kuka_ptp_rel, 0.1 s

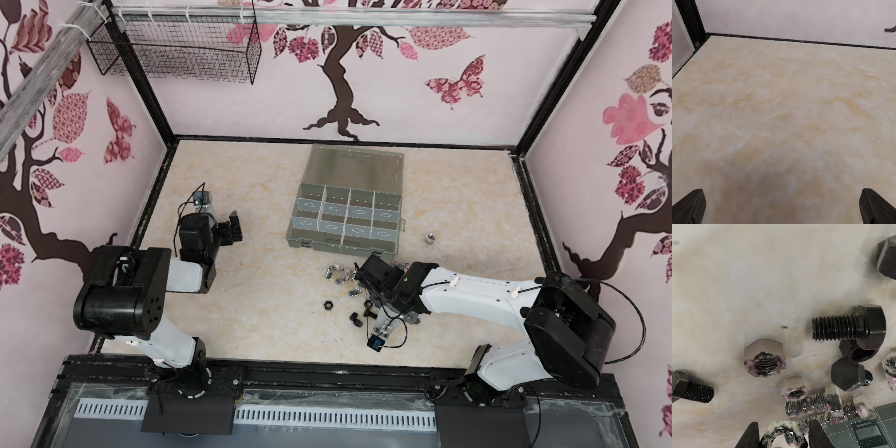R joints 55 82 42 -41 18 -98, 181 -134 55, 34 -4 -94, 45 88 12, 26. L joints 0 89 21 46 -6 -4, 387 321 93, 91 10 -39, 12 -99 1, 88. Camera -161 0 897, 55 1 -83, 3 -100 0

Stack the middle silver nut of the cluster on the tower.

R: PTP_REL {A1 -3.10, A2 -2.96, A3 -2.53, A4 4.00, A5 -1.10, A6 6.64}
R: GRIP(21.0)
